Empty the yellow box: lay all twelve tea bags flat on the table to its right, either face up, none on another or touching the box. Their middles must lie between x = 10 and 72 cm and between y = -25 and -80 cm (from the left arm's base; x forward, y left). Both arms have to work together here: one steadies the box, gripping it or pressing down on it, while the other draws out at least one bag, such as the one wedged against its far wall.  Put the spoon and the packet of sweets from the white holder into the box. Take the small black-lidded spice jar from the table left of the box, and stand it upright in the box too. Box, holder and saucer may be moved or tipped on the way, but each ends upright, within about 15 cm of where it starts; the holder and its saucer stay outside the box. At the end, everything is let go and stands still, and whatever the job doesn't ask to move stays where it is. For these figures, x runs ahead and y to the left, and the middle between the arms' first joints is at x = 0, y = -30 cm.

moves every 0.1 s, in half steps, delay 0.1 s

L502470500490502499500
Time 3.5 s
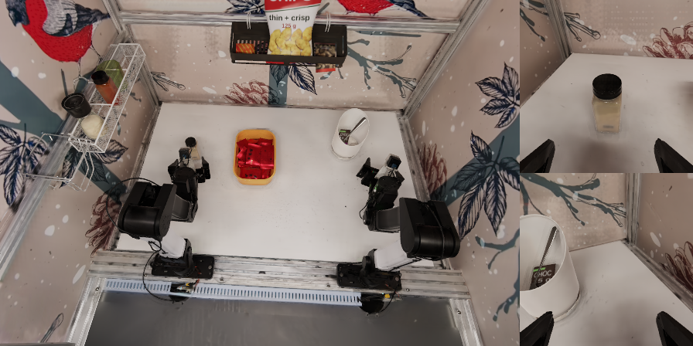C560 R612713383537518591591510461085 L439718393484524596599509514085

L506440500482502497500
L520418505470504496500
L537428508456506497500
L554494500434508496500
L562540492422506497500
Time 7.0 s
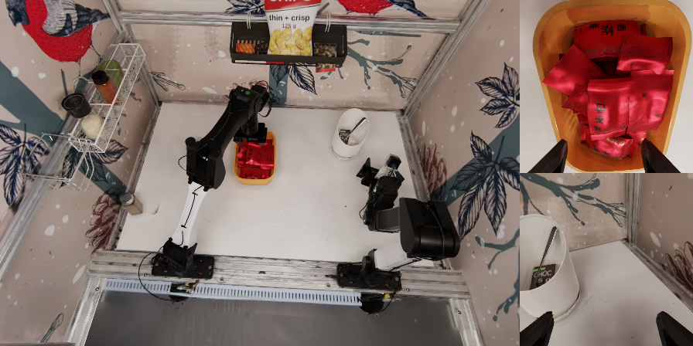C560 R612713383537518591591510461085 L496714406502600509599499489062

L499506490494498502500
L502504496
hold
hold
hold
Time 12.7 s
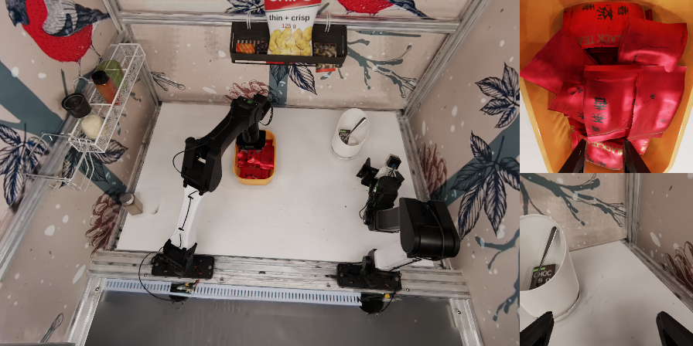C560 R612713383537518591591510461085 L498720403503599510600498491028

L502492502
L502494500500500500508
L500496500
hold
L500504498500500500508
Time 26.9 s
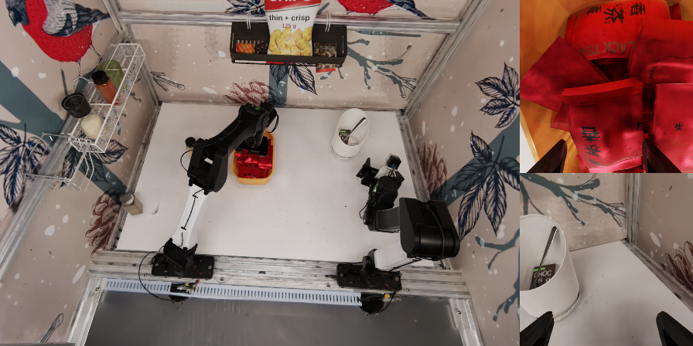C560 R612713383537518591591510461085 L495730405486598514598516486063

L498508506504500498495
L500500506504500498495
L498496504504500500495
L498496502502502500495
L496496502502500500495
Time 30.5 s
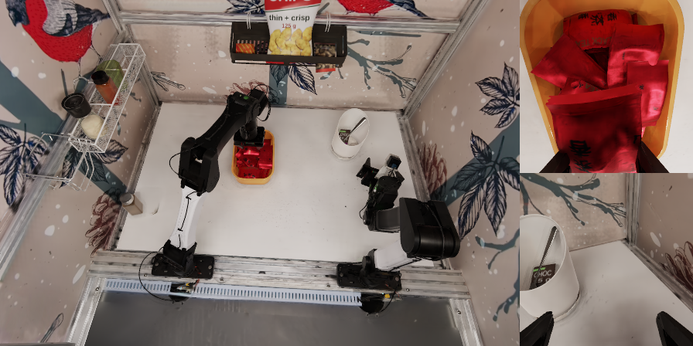C560 R612713383537518591591510461085 L496715403505599512599497484049

L584506494516540497500
L604508495520548495500
L584510496518538497500
L580512501518536497500
L580516503518538497500
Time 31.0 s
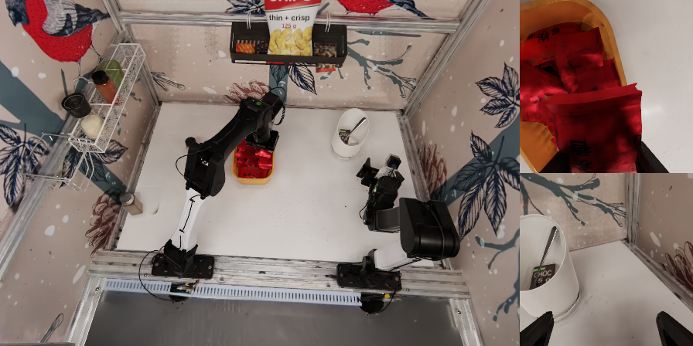C560 R612713383537518591591510461085 L510714401512598519593496463049

L564518504514532499500
L573522505516534499500
L586526502518540499500
L576524505516534499500
L583528507516536497500
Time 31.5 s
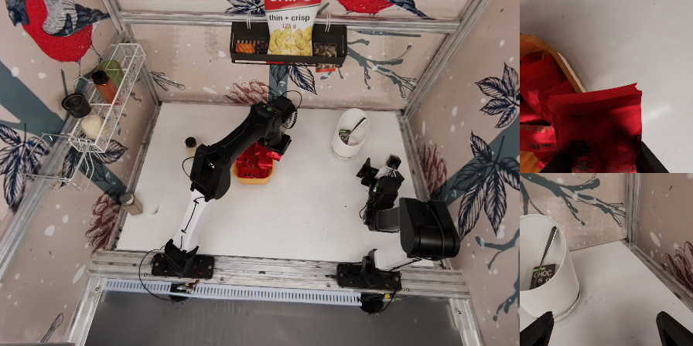C560 R612713383537518591591510461085 L523715400519595524581499442049

L587530510518536497500
L581532511516534497500
L579552513512530499500
L575568515510526499500
L574580523508522499500
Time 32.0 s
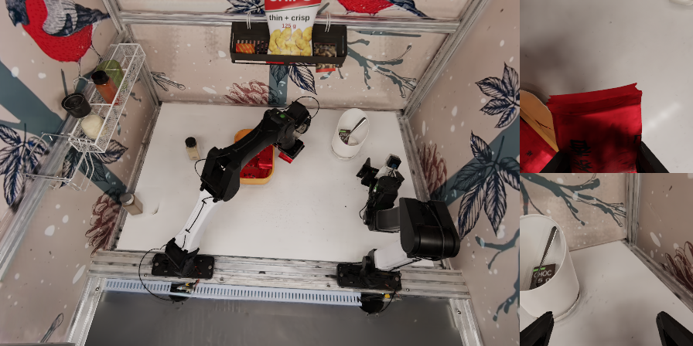C560 R612713383537518591591510461085 L534719401524593527570502429049

L553566517506516500500
L545570517504510500500
L537574516502506500500
L539580519502506500500
L533584512
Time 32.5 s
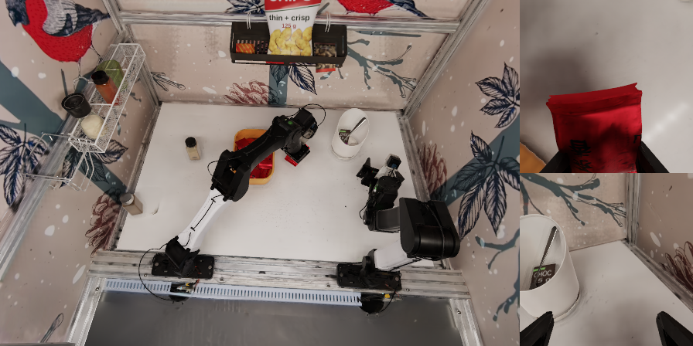C560 R612713383537518591591510461085 L541732405525593527565504424049

L524580502
L518552497502502500514
L518536497502502498512
L518524497502502498507
L518516497
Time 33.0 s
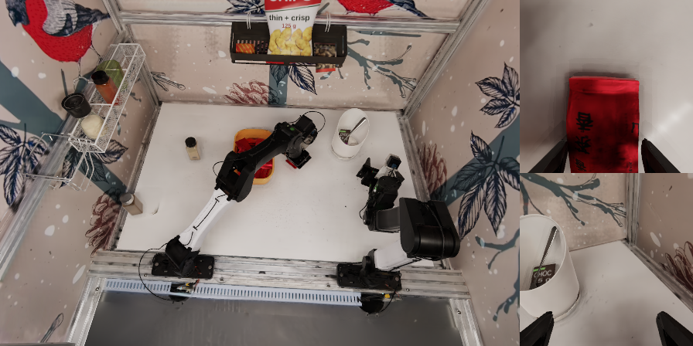C560 R612713383537518591591510461085 L542740406524594525565504424062

L518516495
L516516495
L505486486502502498500
L493456478
L472408474502496498500
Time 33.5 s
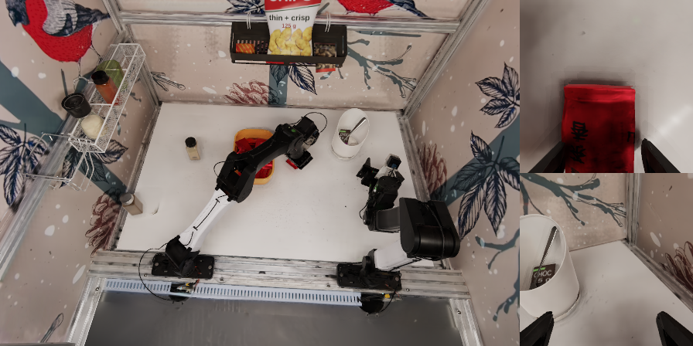C560 R612713383537518591591510461085 L543742404525594525564504423062

L464356472506492494500
L444346478502478496500
L427358485498464496500
L413406490490452503508
L401446491482444507508
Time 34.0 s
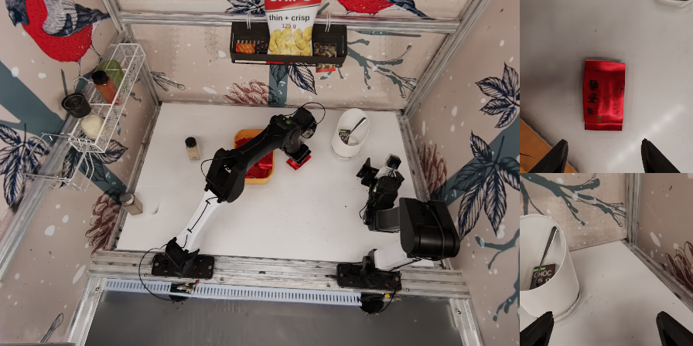C560 R612713383537518591591510461085 L537720400525592528571502429065

L394472497479440511508
L394478499479438511500
L400470499481440509506
L408462500484440507500
L432462499490456505500
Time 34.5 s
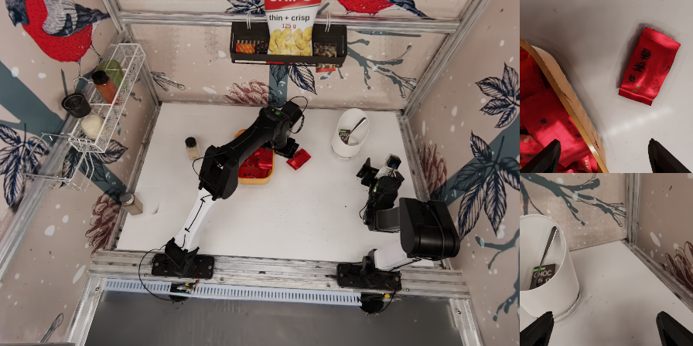C560 R612713383537518591591510461085 L522720401511597522589500454075

L438466496490458505500
L441470494490462505500
L442468498492464505500
L448472499492470505500
L452476499494472504507
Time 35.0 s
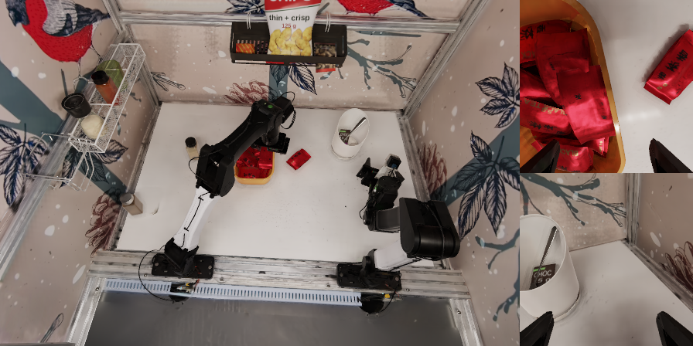C560 R612713383537518591591510461085 L513717402504598517597500475076

L458478499494476504507
L460486495492478507500
L460486497492478507500
L460490499492478507500
L458498497491478509500
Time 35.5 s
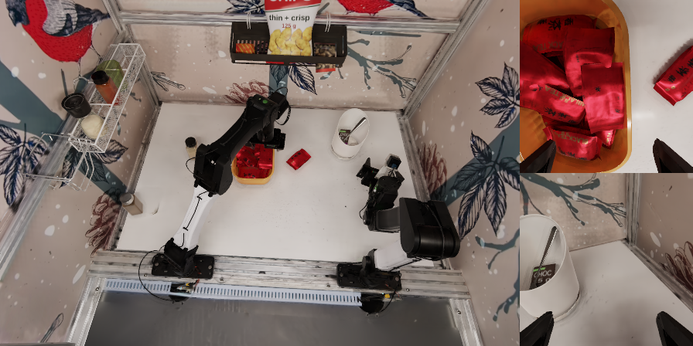C560 R612713383537518591591510461085 L509713402503599516599499485083

L464506496491482509500
L470508494493486509500
L476508496494490506500
L478506495494492506500
L478506495494494506500
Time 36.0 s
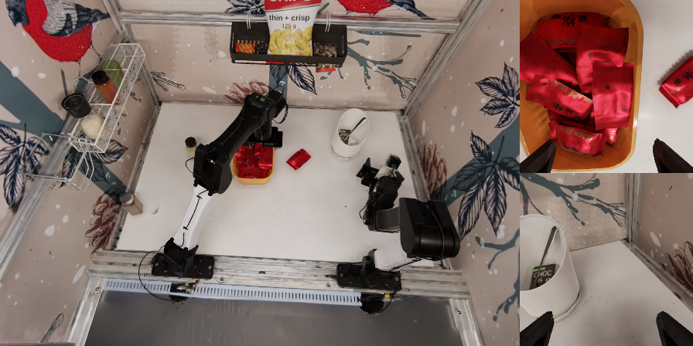C560 R612713383537518591591510461085 L507714402502599515599500490083

L478506495494494506500
L480504497496494506500
L486504497496496504500
L492504497
L498504498
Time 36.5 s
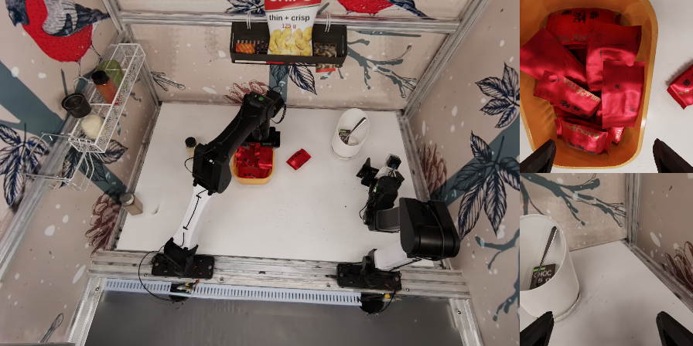C560 R612713383537518591591510461085 L505714402499599513600502493083

hold
hold
hold
L502496502
L502496502
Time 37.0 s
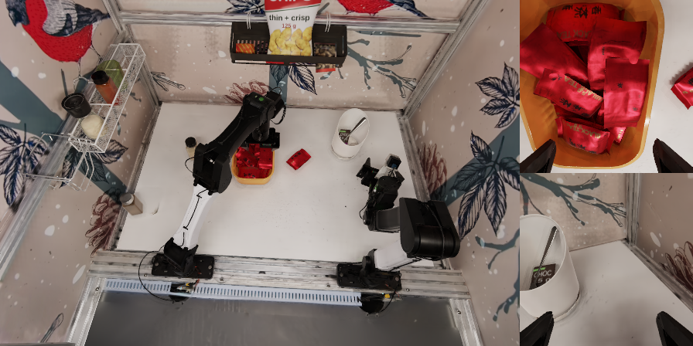C560 R612713383537518591591510461085 L504715402498599512600503493083

L502496502
L498520504502500502500
L497544508500502504500
L497560510
L499556514
L505548518506502500500
L507540516506502500500
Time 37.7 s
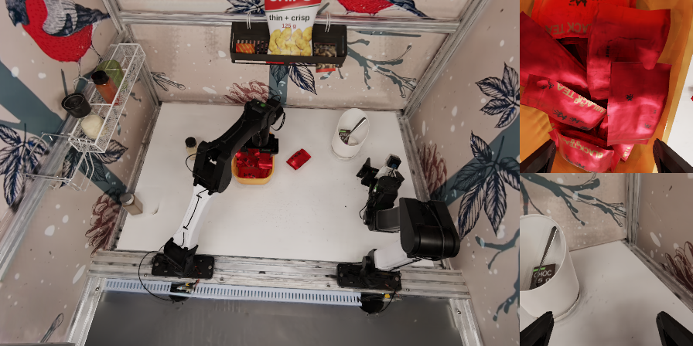C560 R612713383537518591591510461085 L503725401495600508600506493083

L513524515508502497500
L515524509506502498500
L510520503
L510514501
L508510499500502500495
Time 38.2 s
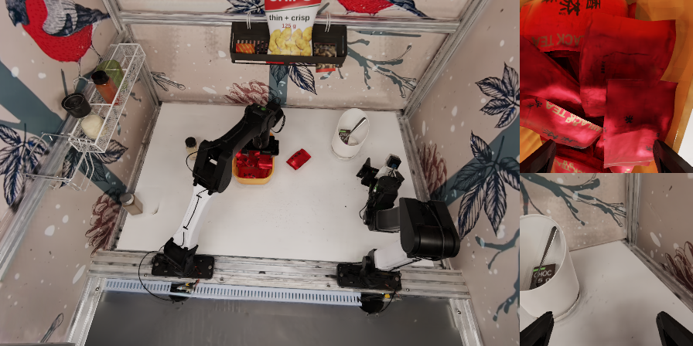C560 R612713383537518591591510461085 L504728404496599512600505493083

L506510496500502502495
L506510496498502502495
L506508496500502502495
L504508498500502500495
L502506500500502500495
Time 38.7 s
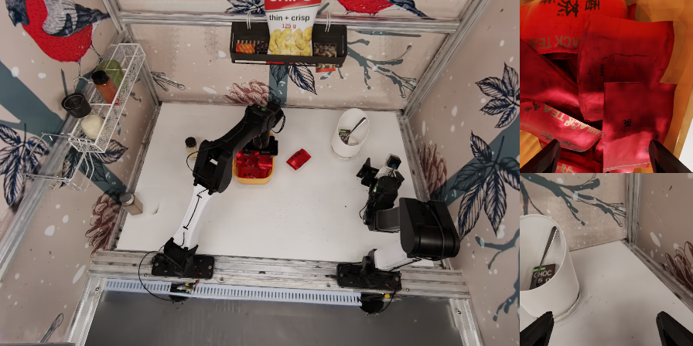C560 R612713383537518591591510461085 L504729404496599512600505493073

L500504498500502500495
L500502498500502500495
L500502496498502500495
L500498496498502502495
L500498496498500502495
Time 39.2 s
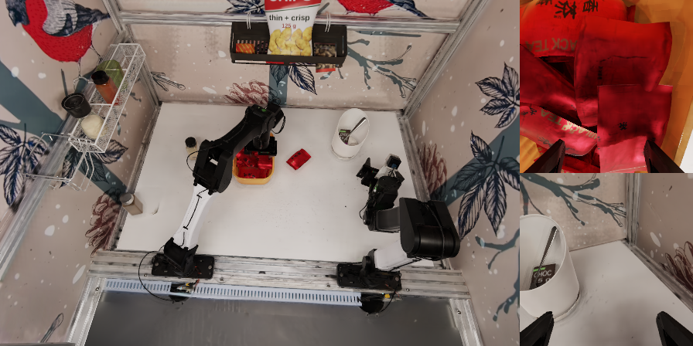C560 R612713383537518591591510461085 L505730404496599512600505493066

L500496498500500500495
L500496500500500500495
L500498500500500500495
L500498500500500500495
hold
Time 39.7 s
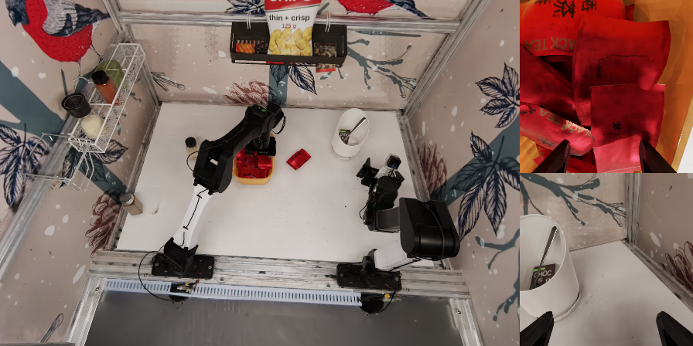C560 R612713383537518591591510461085 L505730404496599512600505493057

hold
hold
hold
hold
L508496499
L514494501
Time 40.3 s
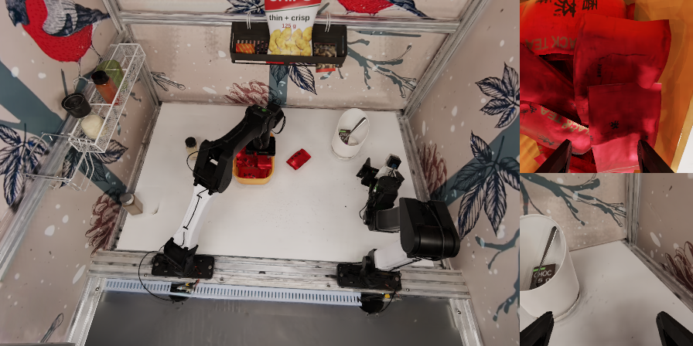C560 R612713383537518591591510461085 L505730404496599512600505493055

L520494501500500500507
L524496498500500500507
L516500495
L506502494
L500510496
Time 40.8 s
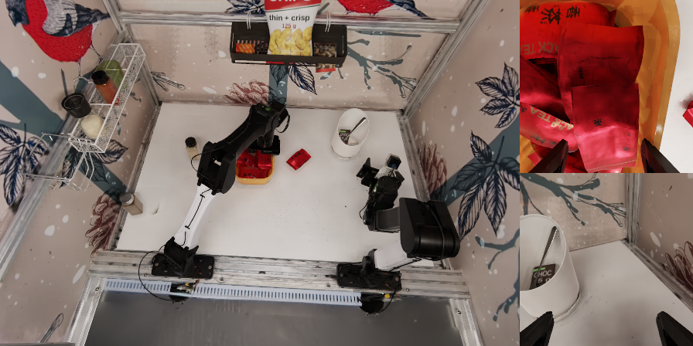C560 R612713383537518591591510461085 L508728404496599513599505491061

L498516500
L496522500
L494528500
L494524504
L499520508
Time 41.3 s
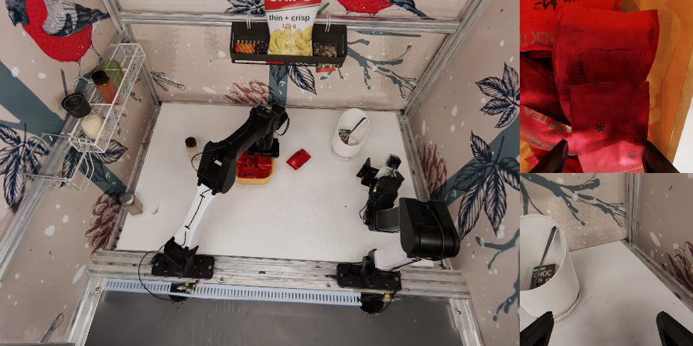C560 R612713383537518591591510461085 L507732403494599510599507491061

L503512508504498496495
L505504508504498494495
L505498508504498494495
L502498506504498494495
L504498504502498496495
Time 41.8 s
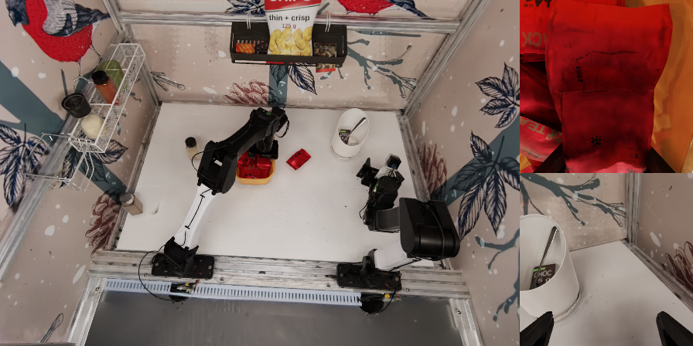C560 R612713383537518591591510461085 L507734403494599511599507491054

L502496504502498496495
L502492504502498496495
L502492504502498496495
L502494502502498496495
L500492502502498496495
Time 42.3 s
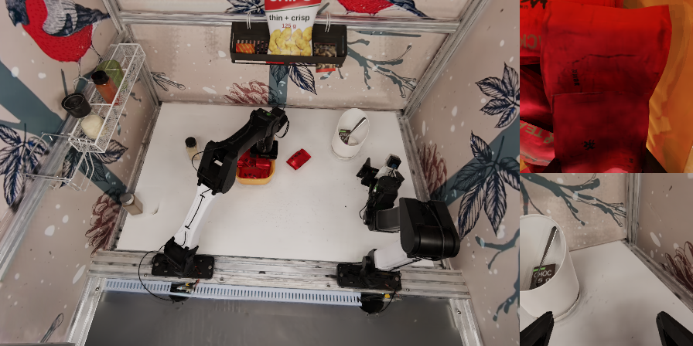C560 R612713383537518591591510461085 L507735403494599511599507491046

L500492502502498498495
L500492502502500498495
L500492502500500498495
L500492502502500498495
L500492502502500500495
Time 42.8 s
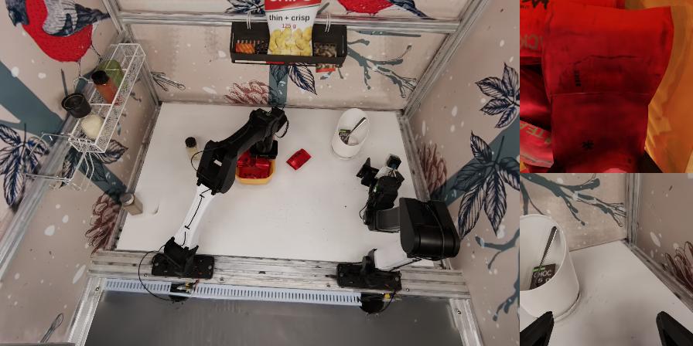C560 R612713383537518591591510461085 L507735404495599511600506492042

L502470498502500500508
L502448496
L500418494505502490500
L498398494509502481500
L493408488509502479500
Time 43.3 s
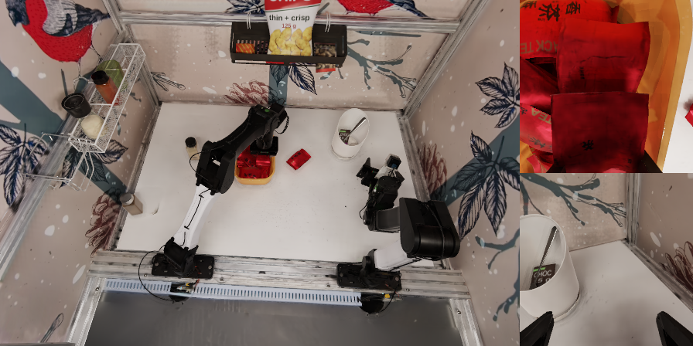C560 R612713383537518591591510461085 L508727404499599514600502492042

L491426493507502482500
L496466494501504488500
L502498498498506494500
L504514498496506500500
L502516498498506502500
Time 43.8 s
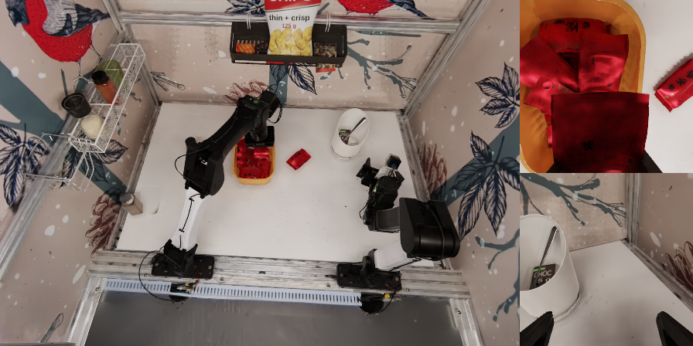C560 R612713383537518591591510461085 L506714403509598518600492494042

L502514500
L502514500
L502510502
L502508502
L502508500
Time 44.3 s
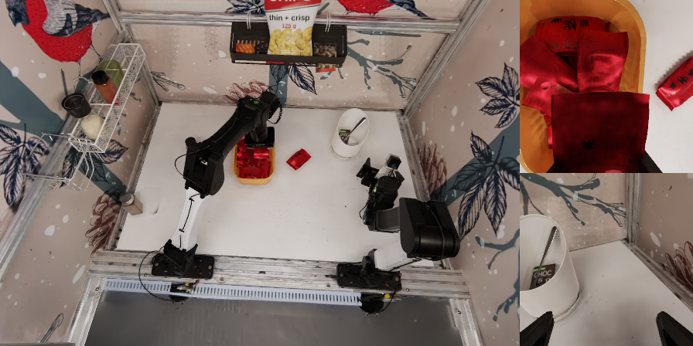C560 R612713383537518591591510461085 L506714403509598518599492492042

L502508500
L502508500
L502508500
L500508500
L500508500
L500508500
L500508498
L500508498
L500506498
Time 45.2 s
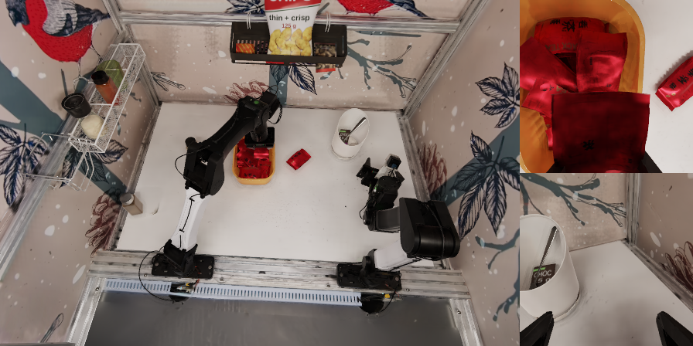C560 R612713383537518591591510461085 L506715403509598518599492491042

L500504498
hold
hold
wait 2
L526500492504512498500
L553502486510526497500
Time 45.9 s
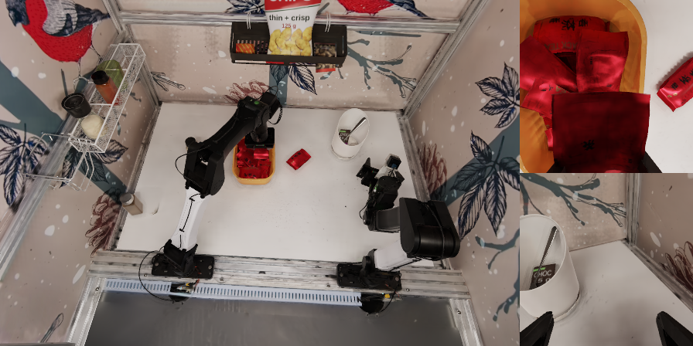C560 R612713383537518591591510461085 L506715403509598518599493491042

L577500481516538497500
L595494478520546495500
L573488487518534495500
L568484494520534493500
L570486493520536495500
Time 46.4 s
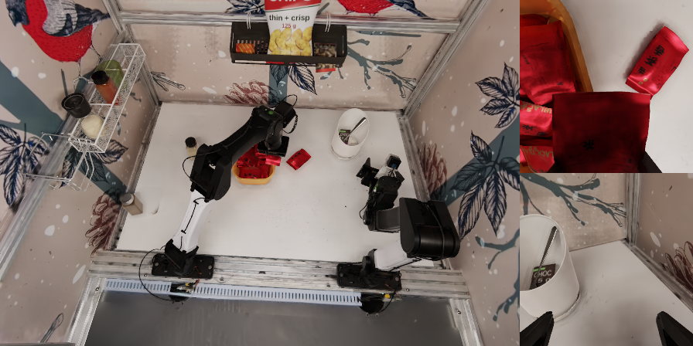C560 R612713383537518591591510461085 L521718397515597521594492468041

L554486496518530495500
L564486494520534495500
L577490489520540495500
L562492494518532497500
L570496493518534495500
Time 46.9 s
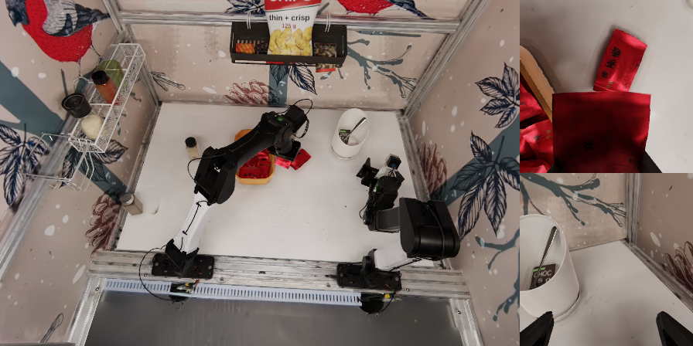C560 R612713383537518591591510461085 L531718394522595525587493451041

L580492495522536495500
L568486501520530493500
L578490503522532493500
L584496504521534491500
L581498509519532491500
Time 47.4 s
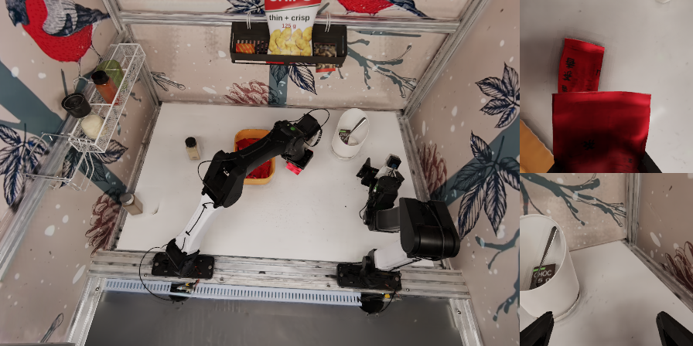C560 R612713383537518591591510461085 L544721391528592526574497433041

L575518515518526493500
L570532521514520493500
L566542530512516493500
L558552532510512493500
L550554529508508493500
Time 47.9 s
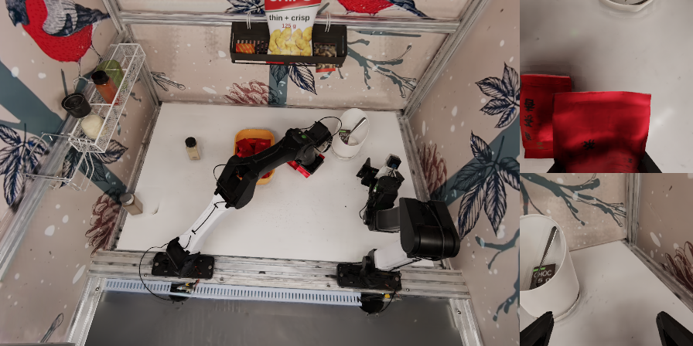C560 R612713383537518591591510461085 L554732393531591526566500425041

L541540521508506493500
L533526516507504491500
L527514512509504491500
L523500511507504491514
L516500505506504494513
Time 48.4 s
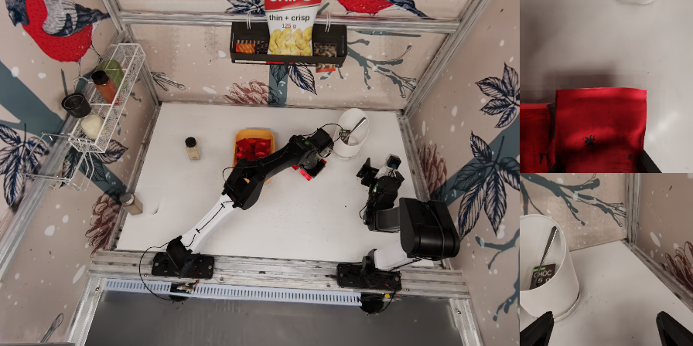C560 R612713383537518591591510461085 L558742396532591527564500423044

L510502501504502498507
L510502499
L506502498
L506502498
L497474490
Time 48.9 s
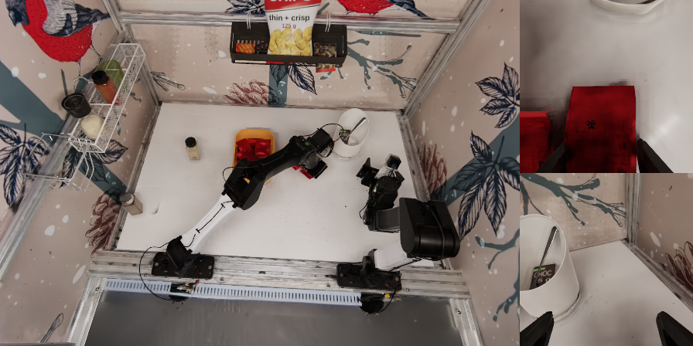C560 R612713383537518591591510461085 L559742396533590529564500423054

L487446483
L470406474500500498500
L456366469
L435340488499488492500
L454356503503488488500
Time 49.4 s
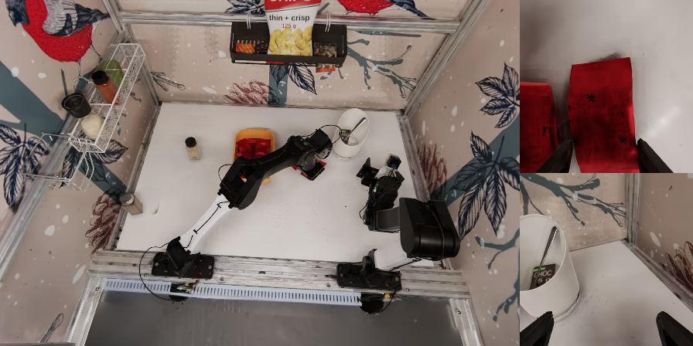C560 R612713383537518591591510461085 L553735391530592526564501423054

L437370514501480490500
L420412531496470494500
L400440539488462497500
L403446543488460497500
L409446542490460495505
